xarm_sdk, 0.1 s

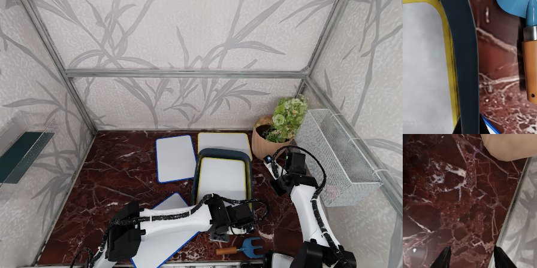R 300 -384 151, 51 -15 -85, 38 -84 38, 44. L 145 -129 90, 26 -12 -96, -95 13 -27, 7. Camera -121 -34 888, 69 -3 -73, -2 -100 2
right.set_servo_cartesian([300.4, -384.4, 150.9, 155.6, -21.7, 34.0])
right.set_gripper_position(404)
left.set_servo_cartesian([145.0, -129.5, 90.4, -164.2, -4.7, -99.1])
left.set_gripper_position(64)

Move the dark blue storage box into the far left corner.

right.set_servo_cartesian([300.3, -384.3, 150.9, 155.7, -21.7, 34.0])
right.set_gripper_position(409)
left.set_servo_cartesian([166.4, -106.3, 97.4, -164.3, -5.4, -98.9])
left.set_gripper_position(0)
